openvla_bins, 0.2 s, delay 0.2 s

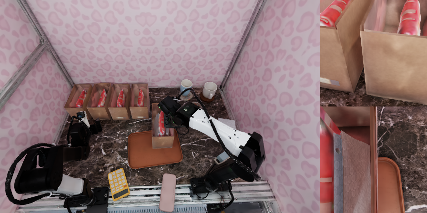R 64 81 800, -6 18 98, 100 -1 7, 4. L -411 87 899, -19 -51 84, 98 -17 13, 94. Camera 881, 1 -61 -79

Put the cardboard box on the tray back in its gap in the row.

126 104 148 128 127 126 7 128 128 128 128 128 128 255
